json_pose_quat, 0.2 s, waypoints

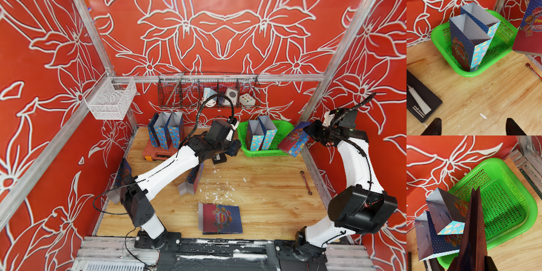R 441 -368 291, 76 14 -63, -30 -79 -54, 24. L 341 -16 298, 61 -54 -58, -56 -81 16, 58. Camera -151 72 881, 67 6 -74, 7 -100 -2
{"right": {"position": [0.441, -0.368, 0.291], "rotation": [0.195, -0.866, 0.260, -0.380], "gripper": 0.024}, "left": {"position": [0.341, -0.016, 0.298], "rotation": [0.203, 0.859, -0.227, 0.411], "gripper": 0.058}}

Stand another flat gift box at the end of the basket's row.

{"right": {"position": [0.461, -0.381, 0.304], "rotation": [0.162, -0.852, 0.180, -0.463], "gripper": 0.020}, "left": {"position": [0.333, 0.020, 0.275], "rotation": [0.160, 0.907, -0.219, 0.321]}}
